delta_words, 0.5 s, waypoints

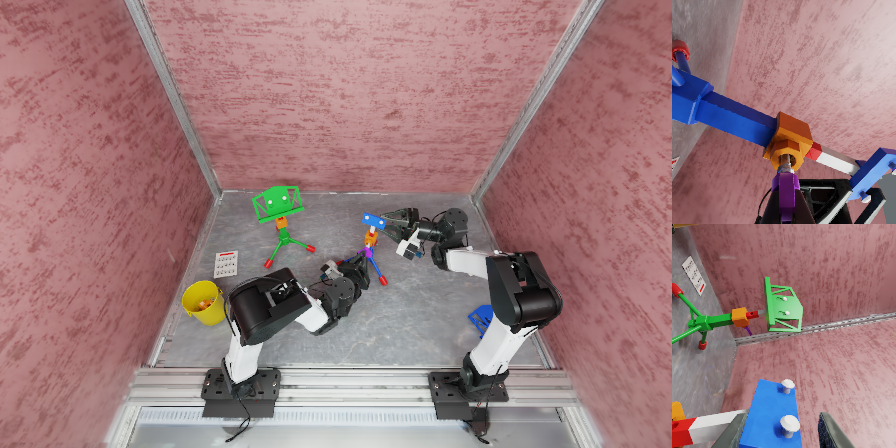R 154 601 497, -99 -5 17, 7 -99 15, 45. L 103 700 447, 41 -1 91, -41 -89 18, 7. Camera 863, 2 78 63, 100 -3 0

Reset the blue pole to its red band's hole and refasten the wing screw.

R down 25 away 2 tipaway 0 close 1 L right 0 tipaway 0 close 7
